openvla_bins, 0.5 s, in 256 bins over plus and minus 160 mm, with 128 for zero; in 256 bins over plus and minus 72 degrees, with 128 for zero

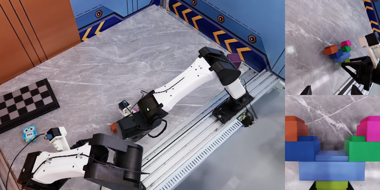R -29 142 934, -26 31 91, 76 -52 39, 31. L -183 167 798, 33 -35 88, 69 -55 -47, 50. Camera 892, 0 -58 -82

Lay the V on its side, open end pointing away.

128 130 131 128 128 127 55 128 128 128 128 128 128 136
